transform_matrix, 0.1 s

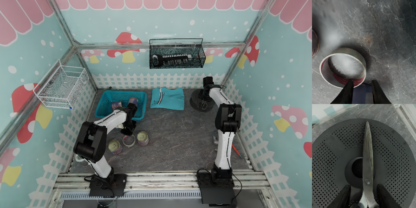R 560 -356 94, 45 -23 -86, -48 -88 -1, 37. L 279 205 58, 0 0 -100, 94 -33 0, 30. Camera -118 42 881, 62 -1 -79, -1 -100 1
right matrix: 0.756 -0.475 0.451 0.560 -0.414 -0.880 -0.233 -0.356 0.508 -0.010 -0.862 0.094; gripper: 0.037
left matrix: 0.330 0.944 0.002 0.279 0.944 -0.330 -0.002 0.205 -0.001 0.003 -1.000 0.058; gripper: 0.030

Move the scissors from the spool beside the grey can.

right matrix: 0.756 -0.483 0.443 0.564 -0.422 -0.876 -0.236 -0.362 0.501 -0.009 -0.865 0.081; gripper: 0.038
left matrix: 0.330 0.944 0.024 0.281 0.944 -0.330 -0.009 0.205 0.000 0.026 -1.000 0.080
